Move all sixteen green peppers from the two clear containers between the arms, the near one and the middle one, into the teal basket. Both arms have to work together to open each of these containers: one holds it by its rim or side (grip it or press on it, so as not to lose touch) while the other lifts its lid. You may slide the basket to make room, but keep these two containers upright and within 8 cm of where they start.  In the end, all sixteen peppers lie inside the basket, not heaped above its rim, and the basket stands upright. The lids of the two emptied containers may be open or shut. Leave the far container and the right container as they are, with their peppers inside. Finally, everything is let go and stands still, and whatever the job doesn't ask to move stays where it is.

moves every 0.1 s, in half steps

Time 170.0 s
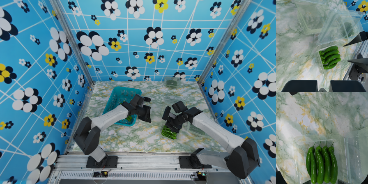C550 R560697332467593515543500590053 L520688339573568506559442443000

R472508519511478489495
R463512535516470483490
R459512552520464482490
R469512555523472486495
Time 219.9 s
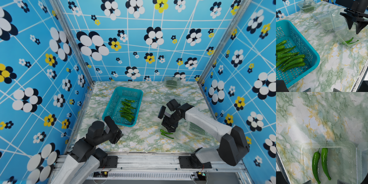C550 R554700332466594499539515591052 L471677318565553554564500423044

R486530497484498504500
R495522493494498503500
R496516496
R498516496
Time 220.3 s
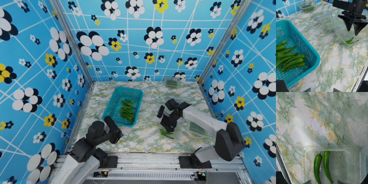C550 R553702332465594495539519590052 L471677318565553554564500423044

R500516496
R500516496
R500516498
R498524500
R498532504
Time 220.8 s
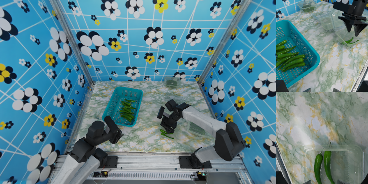C550 R553704331465594494538520590052 L471677318565553554564500423044

R498538504
R496538502
R491530493
R483522484
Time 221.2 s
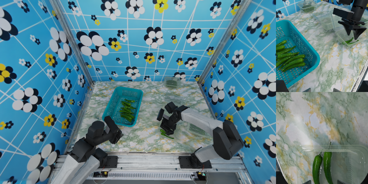C550 R554710330466594493538521590052 L471677318565553554564500423044

R482514478
R480504478
R480498480504504504500
R482492482506506505500
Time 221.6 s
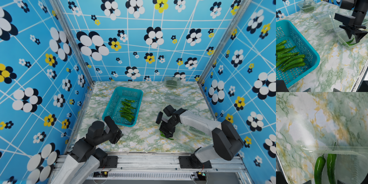C550 R552713326466594491536522591052 L471677318565553554564500423044

R483496486506506505500
R485500491506506503500
R488508495504506502500
R490510497504504502500
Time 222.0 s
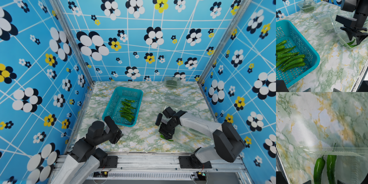C550 R551714324465593492537522590052 L471677318565553554564500423044

R492506499504504502500
R492506499
R490506499
R492508499
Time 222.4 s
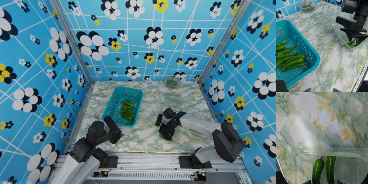C550 R551716324464593493537521591052 L471677318565553554564500423044

R492506499
R494506499506504499500
R494508497511504495500
R496508498517504492500
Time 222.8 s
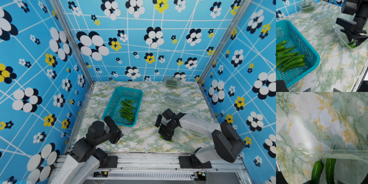C550 R550717323464593494536520591052 L471677318565553554564500423044

R498504504521506490500
R502504504517506492500
R503502506513508493500
R505500507509508495500
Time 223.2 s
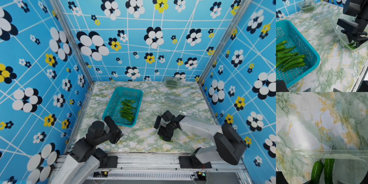C550 R549717323466594499536514592051 L471677318565553554564500423044

R505500507509506495500
R505500507509506495500
R505500507509506495500
R506500505506504497500
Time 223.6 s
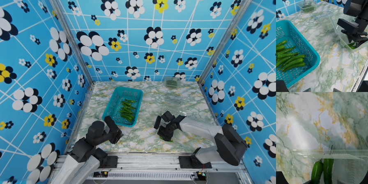C550 R549717323466594501537512592051 L471677318565553554564500423044

R506500505
R504500502
hold
hold
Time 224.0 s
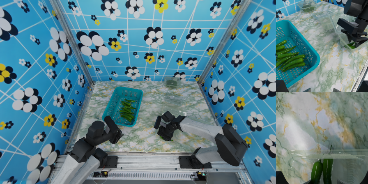C550 R549718324468595503539510592051 L471677318565553554564500423044

hold
hold
R504500502506500497500
R505502507513500493500
R507502511517500494500
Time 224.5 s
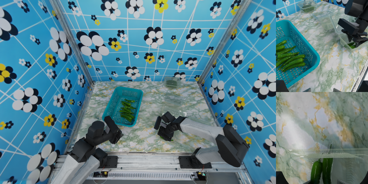C550 R550718324469595506539507592051 L471677318565553554564500423044

R505502514515500493500
R501500512510502497500
R497500510506500499500
R495498506504500502495
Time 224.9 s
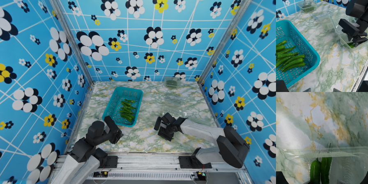C550 R552718325473596512539500592050 L471677318565553554564500423044

R494498503502500502495
R492498501500500502490
R492498501500498502490
R492498501500498502495
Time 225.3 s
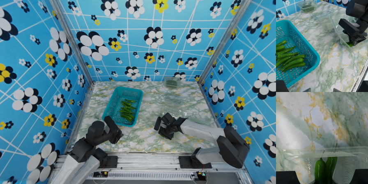C550 R552718326473596512539499592034 L471677318565553554564500423044

R492498501500498502490
R494498501500498502490
R494498501500500502490
R496498502500500502490
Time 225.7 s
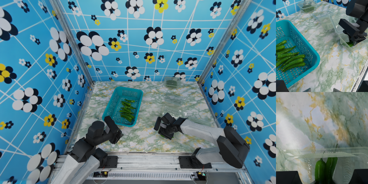C550 R551718326473595512539499592028 L471677318565553554564500423044

R496498502500500502495
R496498504500500502490
R498498504500500502495
R496498504500500502495
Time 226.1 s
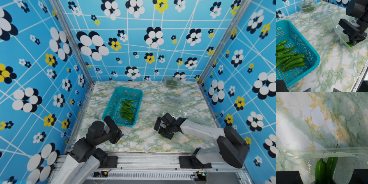C550 R551718326473595512539499592027 L471677318565553554564500423044

R498498502500500502495
R496498502500500502505
R498498502
hold
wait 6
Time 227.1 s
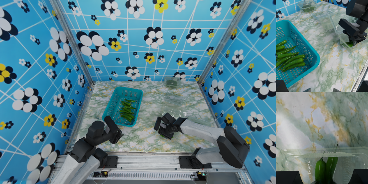C550 R551718326472595512539500592027 L471677318565553554564500423044

hold
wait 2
R504472500
R508442499
R513418495
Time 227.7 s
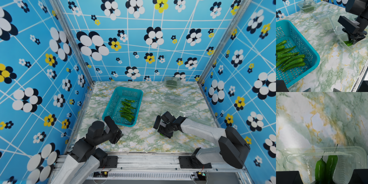C550 R549713327470594514539499592027 L471677318565553554564500423044

R523406486
R528410481495500493500
R530418479491500489500
R511434489491498491500
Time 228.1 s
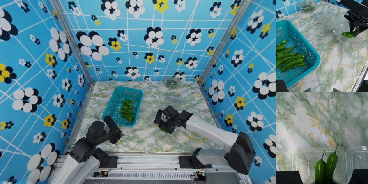C550 R548699329467593517539497592027 L471677318565553554564500423044

R494446499492498495500
R477462508492498499500
R465478513490498499500
R456482516490500501500
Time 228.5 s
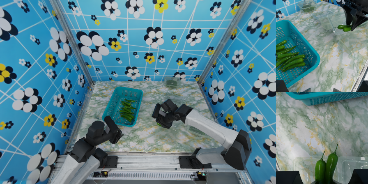C550 R542689335463591519539496592027 L471677318565553554564500423044

R452480520492500501500
R446478519494500503500
R444480521495500506500
R444486521493500505500
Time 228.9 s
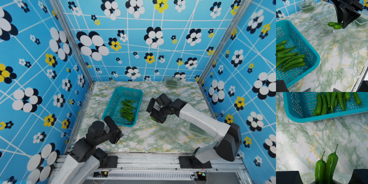C550 R531683342458588520538497592027 L471677318565553554564500423044

R441488525495502506500
R437492528495502506500
R435494530497502508500
R431498534499500508500
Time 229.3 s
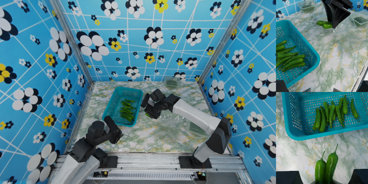C550 R521680349454586521538498592027 L471677318565553554564500423044

R428500537499500510500
R424500541501500510500
R422502543501502512500
R422502541501502512500
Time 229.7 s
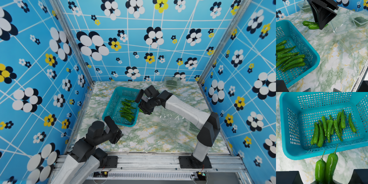C550 R509679356449583523538498593027 L471677318565553554564500423044

R422504541501500512500
R422504541501500512500
R422506541501500512500
R422506541501500510500
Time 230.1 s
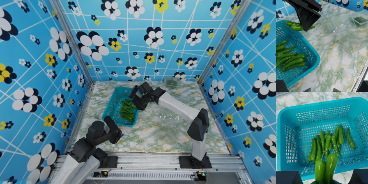C550 R499678363444579525538498593027 L471677318565553554564500423044

R422506541501500510500
R420510539501500510500
R424514537499500510500
R429532533497500508500
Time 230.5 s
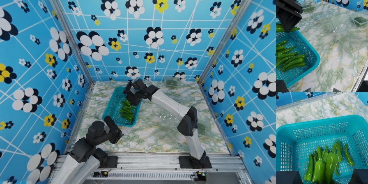C550 R485676373437573528537497593027 L471677318565553554564500423044

R433550532
R452578518491502493500
R467600507487502485500
R488614495484502476500
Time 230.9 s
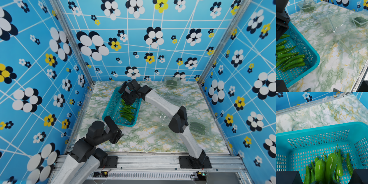C550 R475683378436572527537498593027 L471677318565553554564500423044

R501618490484502472500
R513616487485504470500
R519610486487504471500
R519602488488504473500
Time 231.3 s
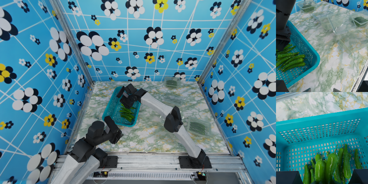C550 R474697378442578522536500593027 L471677318565553554564500423044

R517594490490502475500
R517572490494502479500
R519552490494502481500
R519536490496502484526
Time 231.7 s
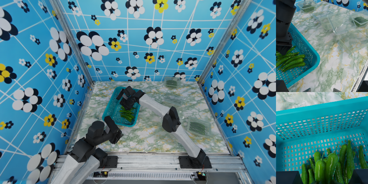C550 R474703378445580521537501593032 L471677318565553554564500423044

R517532490495502486526
R519536488495502486517
R519540486496502484500
R519538488495502486500
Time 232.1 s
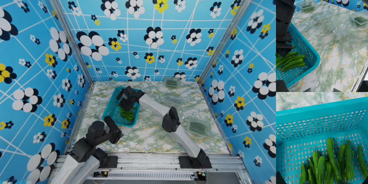C550 R474703378446581522537500593054 L471677318565553554564500423044

R517536488495500487500
R513530489495500491500
R508484497500500500500
R500436502507500509500
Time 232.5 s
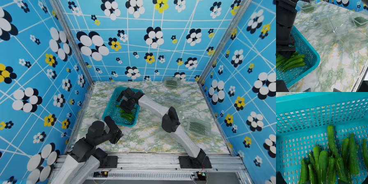C550 R477707376450584520538500593054 L471677318565553554564500423044

R512396503509500515500
R526360502510500519500
R546344506510504521495
R533352509512502521495
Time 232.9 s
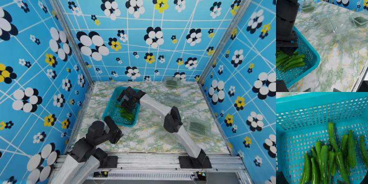C550 R480701374451585520538500592048 L471677318565553554564500423044

R542360520512504521490
R558392526506508517490
R578414523501510510491
R590426526501510508500
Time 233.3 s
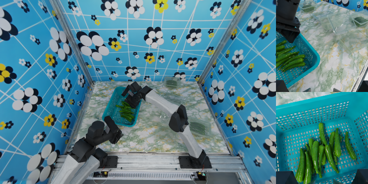C550 R489693377451584524544500590036 L471677318565553554564500423044

R590426528503510508500
R588426528505510509500
R582424528507508511500
R582424526507508511500
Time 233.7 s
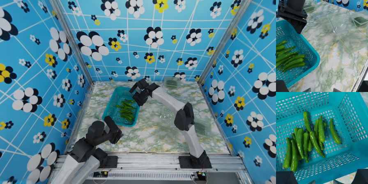C550 R504692382456586525551501586036 L471677318565553554564500423044

R584426526507508509500
R584428526507508509500
R584430526507508509500
R584432524505508509500
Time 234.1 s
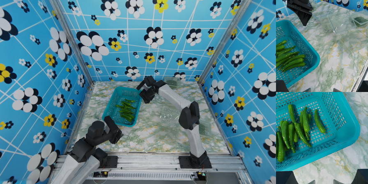C550 R517690386460588527557501582036 L471677318565553554564500423044

R584434522505508509500
R584434522507508507500
R586434520507508507500
R585434520507508507500
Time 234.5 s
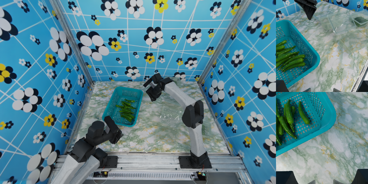C550 R531690391464589527563501578036 L471677318565553554564500423044

R586436520507508507500
R585444514507510507500
R579450509510510505500
R554448503511506507500
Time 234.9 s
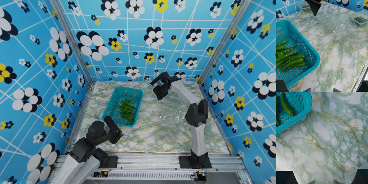C550 R543691393468591527568502573036 L471677318565553554564500423044

R540456498511504507500
R532462497513504507500
R532466499514506505500
R523456512519506508500
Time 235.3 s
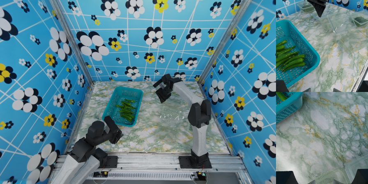C550 R550695388472593522570505571036 L471677318565553554564500423044

R516452522523506508500
R512450523525506510500
R512450523527506509500
R512452525525506508500
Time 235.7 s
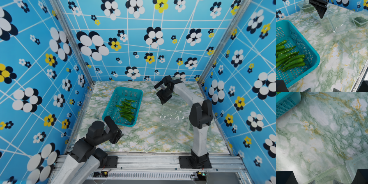C550 R552697386472594521571505571036 L471677318565553554564500423044

R512452527525508508500
R512452527525508508500
R514454525525508508500
R512448527525508510500
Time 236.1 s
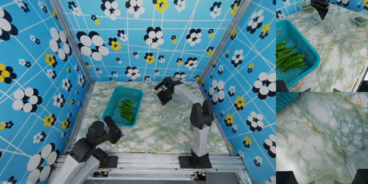C550 R553699385473594521571505570036 L471677318565553554564500423044

R507442531525508510500
R505440533527506511500
R503438532525506510500
R503440530525506510500
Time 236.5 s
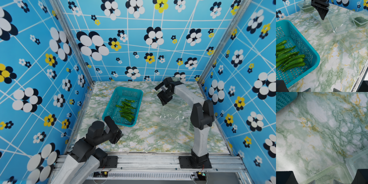C550 R553699385473594522571504570036 L471677318565553554564500423044

R503440530525506510500
R502444526523506510500
R498458518515504507500
R497482510508502505500
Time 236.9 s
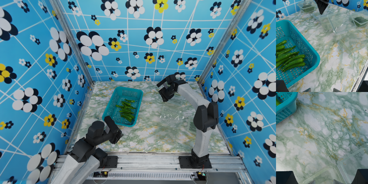C550 R554691389470589533573499568036 L471677318565553554564500423044

R498504502
R498510498
R500512496
R500510496
R500510496
R500510496
R500510496
R500510496
R500510496
R500508498
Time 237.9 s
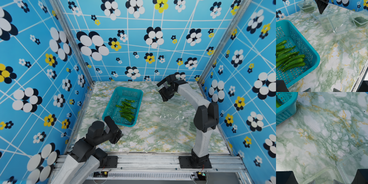C550 R554691390470589534574499568036 L471677318565553554564500423044

R500508498
R500506498
R500506498
R498514500488494501495
R496520500478488502495
R496522502470484503490
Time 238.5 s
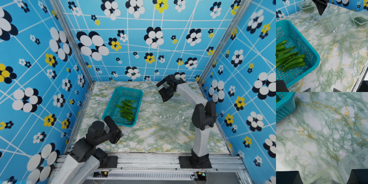C550 R554695391470591528573503568028 L471677318565553554564500423044

R494514497468480503490
R495504489467476505495
R494502481465474507492
R496508474473478506490
